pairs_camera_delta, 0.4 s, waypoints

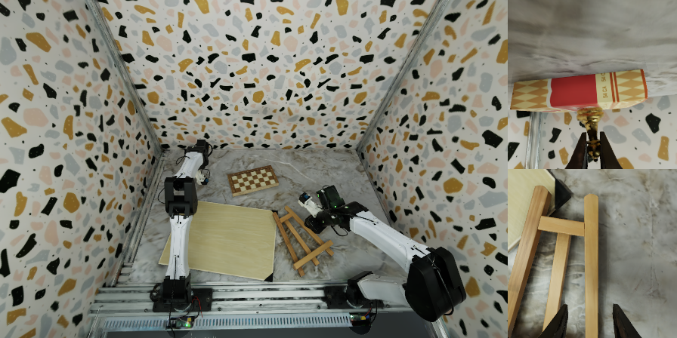R 230 214 862, -28 33 90, 77 -48 41, 42. L -362 21 1053, -73 31 61, -24 72 -65, 11. Camera 888, 2 -63 -77

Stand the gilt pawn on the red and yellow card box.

R: position x=+0 y=+0 z=+0 grip=-1 | L: position x=+0 y=-4 z=+2 rotation rx=+1.4 ry=-0.2 rz=+0.2 grip=-11
